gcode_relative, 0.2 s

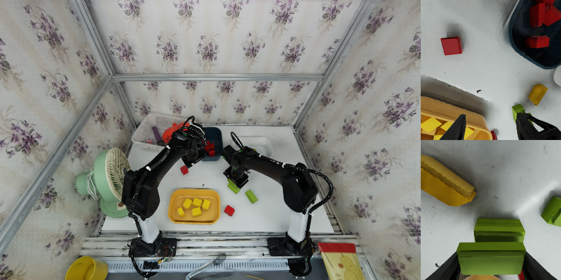R 285 -72 63, 2 3 -100, -72 -69 -3, 63. L 347 123 165, 22 -12 -97, 51 -83 22, 51. Camera -123 64 889, 64 -1 -77, -1 -100 1

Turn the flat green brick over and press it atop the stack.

T1 G91 G1 X0.0 Y0.1 Z-0.6 A-0.1 B0.2 C0.0 S21.6
T2 G91 G1 X0.1 Y-0.4 Z0.1 A0.0 B0.0 C0.0 S51.3
